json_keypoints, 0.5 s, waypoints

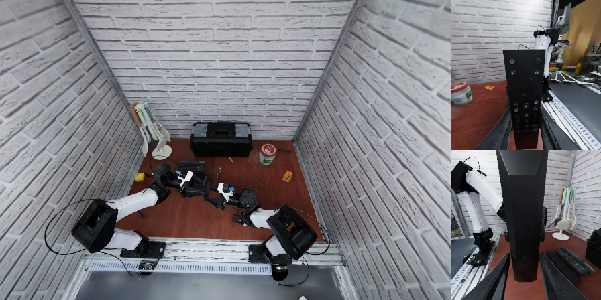R 205 -10 226, 18 98 12, 98 -18 -1, 47. L 209 9 264, -22 -98 0, -98 22 0, 40. Camera -112 -102 932, 63 2 -77, 3 -100 -1
{"right": {"points": [183.4, -127.5, 211.1, 172.1, -4.3, 226.4, 238.1, -16.5, 225.8]}, "left": {"points": [235.6, 125.5, 263.7, 179.6, 15.2, 263.9, 238.4, 1.8, 263.9]}}

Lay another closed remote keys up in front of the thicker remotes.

{"right": {"points": [182.6, -129.4, 210.4, 162.0, -4.5, 225.8, 246.6, -20.1, 224.9]}, "left": {"points": [235.9, 127.2, 263.7, 184.4, 16.0, 263.9, 232.7, 4.8, 263.9]}}
